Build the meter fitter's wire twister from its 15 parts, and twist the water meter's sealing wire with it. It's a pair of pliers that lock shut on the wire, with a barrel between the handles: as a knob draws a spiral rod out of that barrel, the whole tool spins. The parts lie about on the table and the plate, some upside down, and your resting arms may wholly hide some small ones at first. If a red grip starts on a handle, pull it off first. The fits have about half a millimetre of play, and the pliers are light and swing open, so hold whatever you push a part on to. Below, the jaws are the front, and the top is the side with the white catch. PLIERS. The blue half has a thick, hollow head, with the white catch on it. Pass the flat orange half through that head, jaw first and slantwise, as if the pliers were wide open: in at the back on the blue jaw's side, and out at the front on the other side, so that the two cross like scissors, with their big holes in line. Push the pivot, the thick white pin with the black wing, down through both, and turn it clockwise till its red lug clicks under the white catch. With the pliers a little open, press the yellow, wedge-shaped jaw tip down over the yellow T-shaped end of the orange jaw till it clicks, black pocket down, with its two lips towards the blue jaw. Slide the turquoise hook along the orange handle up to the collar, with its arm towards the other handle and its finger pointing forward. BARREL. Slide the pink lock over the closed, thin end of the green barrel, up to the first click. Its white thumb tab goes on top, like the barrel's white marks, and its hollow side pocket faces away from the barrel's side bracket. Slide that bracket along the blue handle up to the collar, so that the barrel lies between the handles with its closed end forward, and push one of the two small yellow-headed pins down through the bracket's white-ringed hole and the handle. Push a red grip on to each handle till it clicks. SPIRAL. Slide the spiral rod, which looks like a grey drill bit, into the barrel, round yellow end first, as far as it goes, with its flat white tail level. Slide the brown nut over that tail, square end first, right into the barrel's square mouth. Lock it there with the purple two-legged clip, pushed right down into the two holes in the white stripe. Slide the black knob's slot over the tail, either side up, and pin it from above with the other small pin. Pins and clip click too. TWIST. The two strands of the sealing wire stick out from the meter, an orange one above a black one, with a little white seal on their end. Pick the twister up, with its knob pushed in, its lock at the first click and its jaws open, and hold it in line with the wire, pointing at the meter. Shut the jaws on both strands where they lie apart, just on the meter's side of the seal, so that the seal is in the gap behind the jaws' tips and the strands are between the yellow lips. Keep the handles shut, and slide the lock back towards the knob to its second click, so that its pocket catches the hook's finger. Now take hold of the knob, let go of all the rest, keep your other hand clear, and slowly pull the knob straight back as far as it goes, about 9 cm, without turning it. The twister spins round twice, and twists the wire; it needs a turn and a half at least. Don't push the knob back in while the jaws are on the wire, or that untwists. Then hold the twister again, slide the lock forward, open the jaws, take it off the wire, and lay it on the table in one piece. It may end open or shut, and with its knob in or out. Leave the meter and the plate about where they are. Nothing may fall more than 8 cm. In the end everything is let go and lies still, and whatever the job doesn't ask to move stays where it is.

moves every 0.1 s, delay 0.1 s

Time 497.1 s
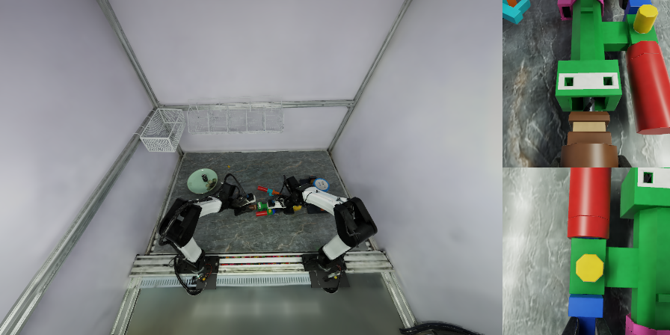C552 R534714338447585495486497599012 L498714342575565510514498401031

R498499501 L506501498498501502490
R498499502 L507502499498503502490
R498499502 L506501501498503500490
R498499503 L506501504499503499490
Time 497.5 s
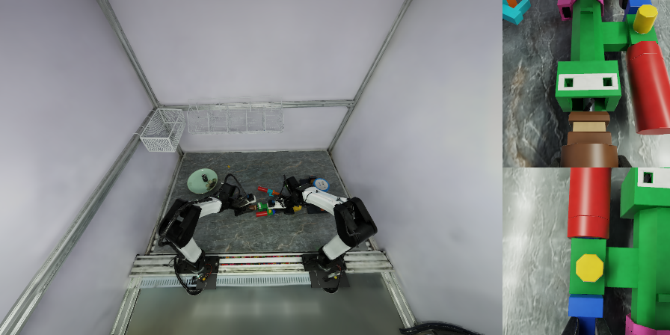C552 R534714338448585494486498599012 L498714342575566509514498401031

R498499503 L505505500497501498490
R498499503 L503508497496500498490
R498499503 L505506496497499499490
R498499503 L506504496497498500490
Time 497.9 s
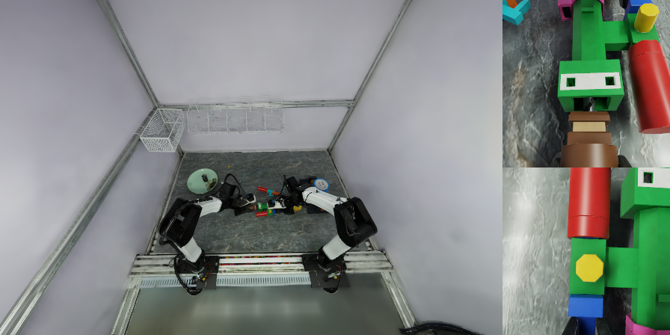C552 R534714338448585494485498599012 L498714342576565509513498401031

R498499503 L507502496496498502490
R498499503 L508500497496497503490
R498499503 L508501498497500503490
R497499503 L509501499498502502490
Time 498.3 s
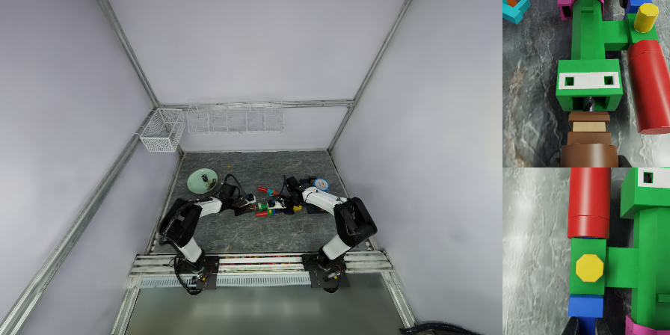C552 R534714338448585494485498599012 L498714342575565509514497401031

R498499503 L507502501
R499499503 L505504502499501501490
R500500503501501500490 L505503502499500501490
R501500503 L504501503500499501490
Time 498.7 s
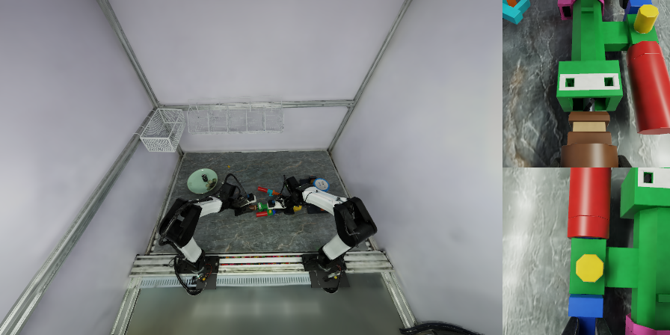C552 R534714338448585494485498599012 L498714342575566509514497401031

R501500503 L504501503
R501500503 L504501503
R501500502 L504501503
R501500502 L504501502
R501500502 L504501502
L504501502
L504502501
L503502500
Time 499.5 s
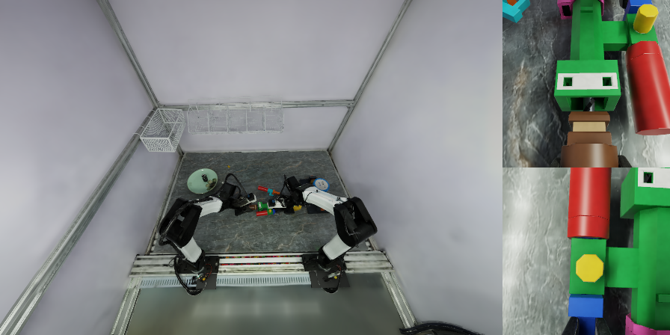C552 R534714339447585495486497599012 L499714343574566509515498401031

L502502500
hold
R499500498
R499500498
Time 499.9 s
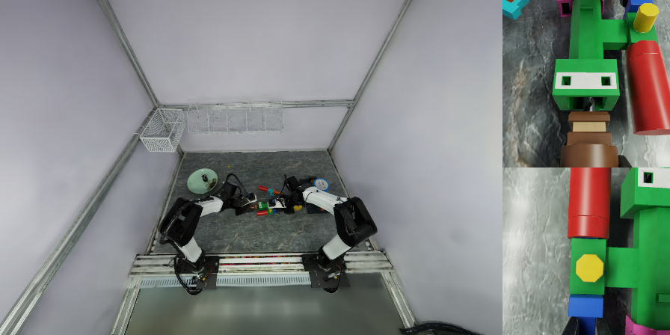C552 R535714339448585496486497599012 L499714343574567509515497401031

R499500498
R499500498 L500500500500500500514
R499500498 L500500500500500500514
R499500498 L501499500500500500513
R504502495497501498490 L499494505
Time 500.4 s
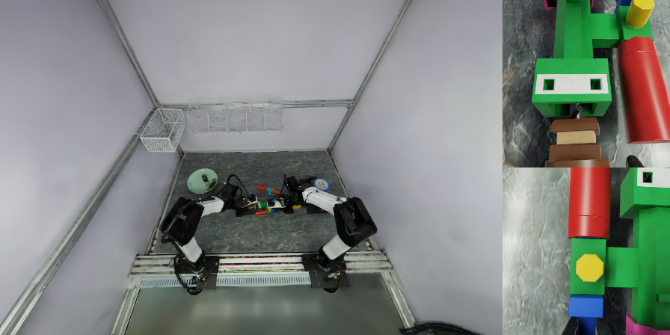C552 R532713340445584497483493598012 L499717341572569506514494401043

R508504495496503497490 L499491507503499497500
R508504495496503496490 L499491507503499497500
R507504495496503496490 L497490505502500497500
R507504494496502496490 L496489503502500497500
R506504495497502497490 L492485501502501497500
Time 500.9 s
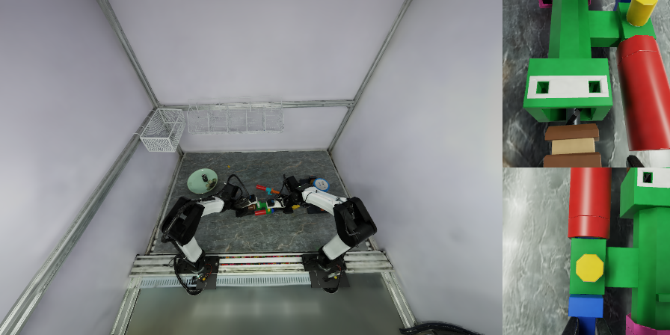C552 R532713340445584497484494599012 L499717341572569506514494401044

R506504495497501497490 L489481499502502497500
R506503496498501497490 L484481499503503494500
R505503496499500497490 L481483498504503492500
R504503498 L475489496504503490500
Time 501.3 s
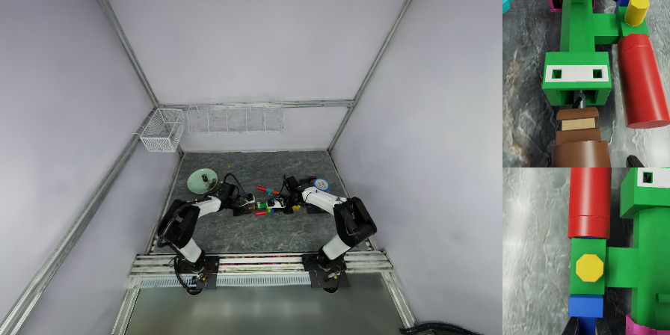C552 R533713339446584495485496599012 L494713342575566507514495401044

R503502499 L472494492504504489500
R502501499 L480495493503504490500
L484494494504504491500
L487493494504504491500
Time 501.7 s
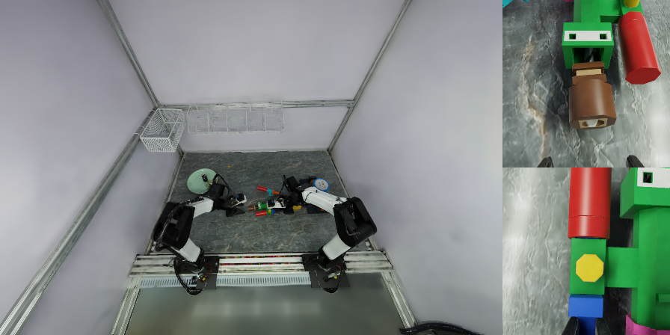C552 R533714339448585495486497599012 L486712341579560508513496401044

L485495493503503492500
L486496494502502493500
L491496494502502494500
L492496494502502495500
